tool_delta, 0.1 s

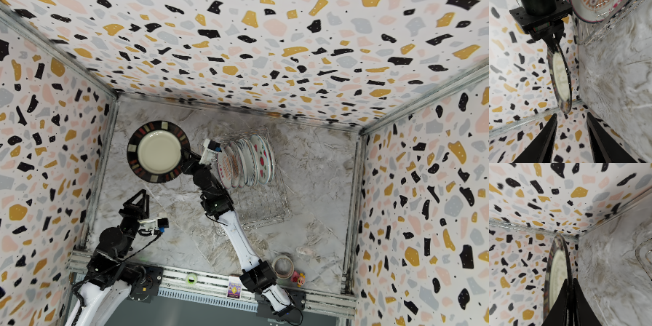R -217 879 153, -61 27 75, 40 92 -1, 7. L -343 852 -5, 22 41 88, -10 91 -40, 41. Camera 1119, 0 99 12, 100 0 0

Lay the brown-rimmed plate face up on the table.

R497506502499500500493 L497496533506500500499
